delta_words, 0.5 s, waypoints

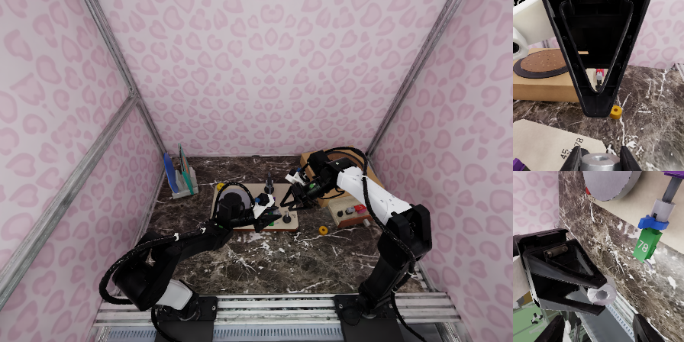R 105 666 398, -77 61 -20, 58 79 17, 54. L 66 690 385, 94 20 26, 27 0 -96, 31. Camera 888, -1 76 65, 100 1 0

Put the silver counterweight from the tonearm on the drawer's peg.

R left 24 down 26 near 7 cw 1 open 1 L close 5
